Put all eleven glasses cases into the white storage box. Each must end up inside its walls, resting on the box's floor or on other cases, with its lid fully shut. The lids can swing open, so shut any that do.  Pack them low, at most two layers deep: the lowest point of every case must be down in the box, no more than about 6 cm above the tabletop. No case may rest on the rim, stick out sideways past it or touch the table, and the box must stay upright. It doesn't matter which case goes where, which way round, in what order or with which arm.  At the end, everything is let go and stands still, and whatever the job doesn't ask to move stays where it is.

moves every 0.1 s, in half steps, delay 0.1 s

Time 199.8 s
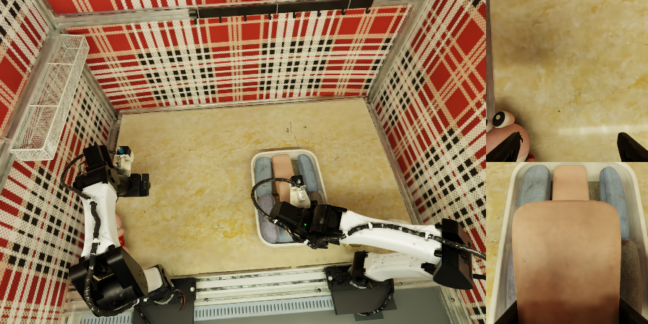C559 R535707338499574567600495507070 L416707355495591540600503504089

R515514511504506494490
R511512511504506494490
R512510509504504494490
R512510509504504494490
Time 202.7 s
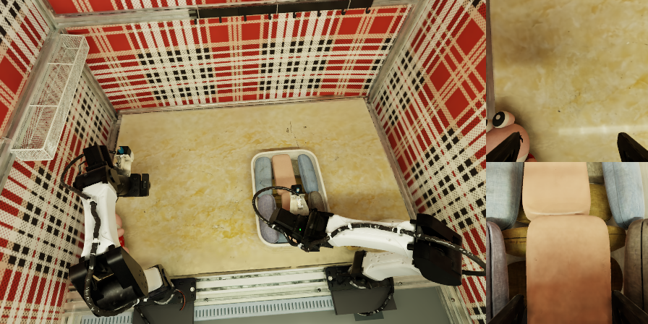C559 R538724338505577564600491503078 L416707355495591540600503504089

R492498492492498502500
R496470494
R498442496
R500420500
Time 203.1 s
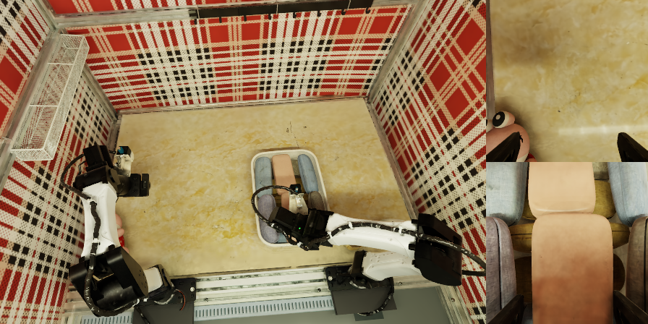C559 R537722337504579561600492504078 L416707355495591540600503504089

R506412500
R514414503
R520418503496500494500
R519422511492498492505
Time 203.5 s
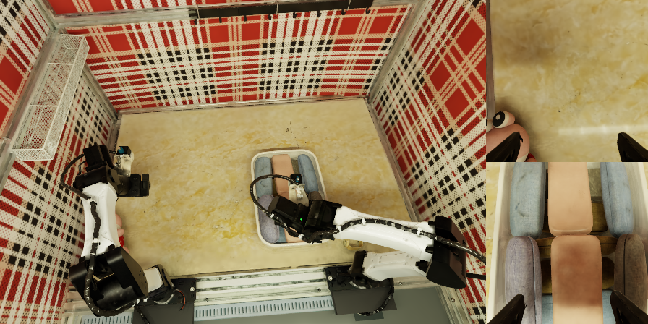C559 R534708339501579561600496503078 L416707355495591540600503504089

R519422515490496491505
R516438531484496491513
R511458545477494489511
R508488531479492487506
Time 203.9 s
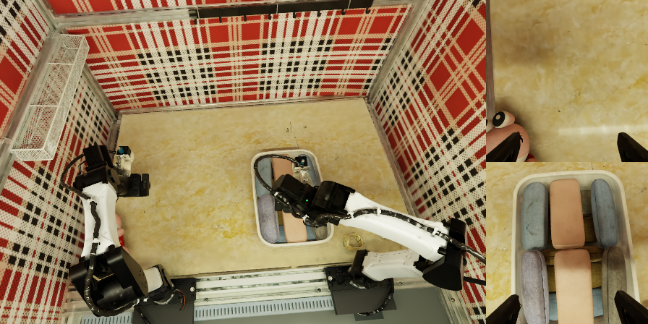C559 R535693344501581558600498501089 L416707355495591540600503504089

R504504508485488489500
R503512486490488491500
R503508488496490494500
R500504494498494496500
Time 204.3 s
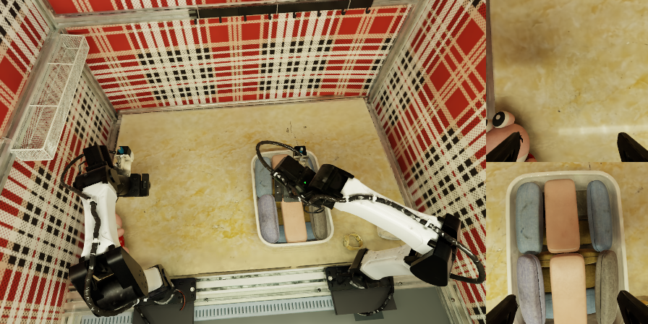C559 R536692348504585552600495502092 L416707355495591540600503504089

R498504496500494496500
R498504496
R500504496
hold
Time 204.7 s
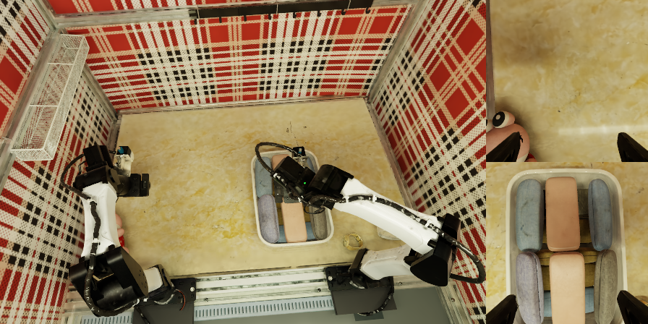C559 R536692347503585552600493504092 L416707355495591540600503504089

hold
R502504500
hold
hold
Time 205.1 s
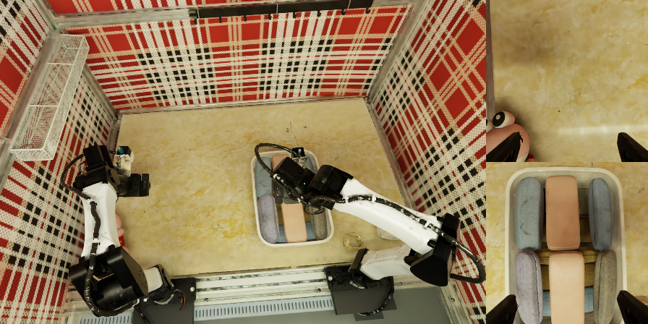C559 R536693347504586552600493505092 L416707355495591540600503504089

hold
hold
hold
hold
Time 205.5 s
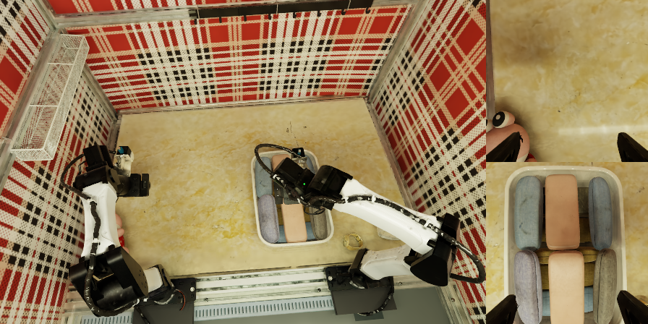C559 R536693347504586551600492505092 L416707355495591540600503504089

R500496502
R500496502
hold
hold
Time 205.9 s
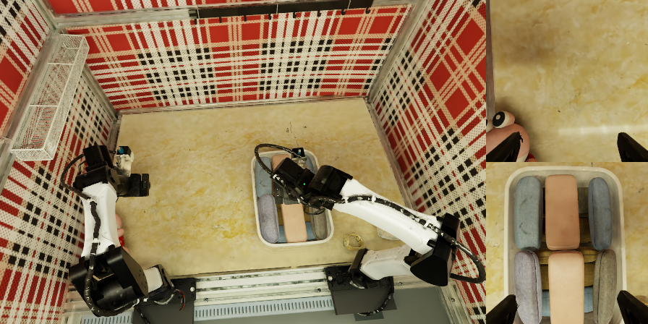C559 R536693347504586552600492505092 L416707355495591540600503504089

hold
hold
hold
hold
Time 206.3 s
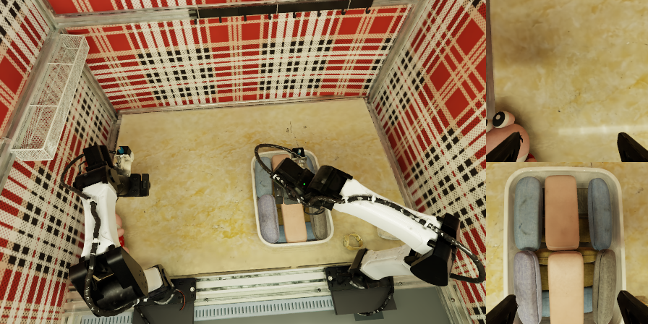C559 R536693347504585552600492505092 L416707355495591540600503504089

done
